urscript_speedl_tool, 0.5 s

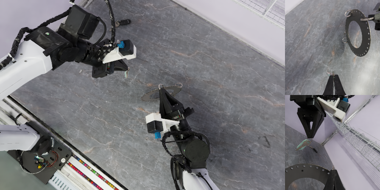R 61 598 175, -43 -16 89, 66 -72 19, 2. L -59 607 261, 70 72 -2, -1 -1 -100, 1. Camera 769, 0 96 27, 100 0 0

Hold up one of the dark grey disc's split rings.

speedl(in_tool([0.000, 0.000, 0.000, 0.00, 0.00, 0.00]), a=5) # right
rq_move(255) # right
speedl(in_tool([-0.038, -0.055, 0.020, 0.47, -0.04, -0.54]), a=5) # left
rq_move(255) # left
